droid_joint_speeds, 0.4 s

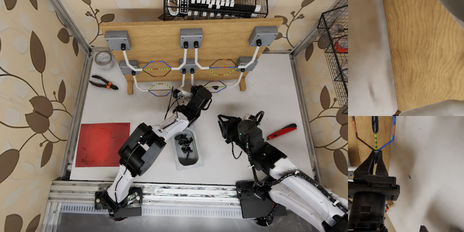R joints 31 59 27 -2 5 100, 286 -148 137, 75 35 -56, -56 -12 -82, 27. L joints -47 130 88 9 -23 -113, 464 -89 84, 81 -30 -50, 52 -3 86, 10. Camera 66 55 886, 32 -1 -95, -6 -100 -1

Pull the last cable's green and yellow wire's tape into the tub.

[-0.42, 0.94, 0.42, 0.62, -0.14, 0.07, 0.71, 0.00, 0.00, 0.00, 0.00, 0.00, 0.00, 1.00]
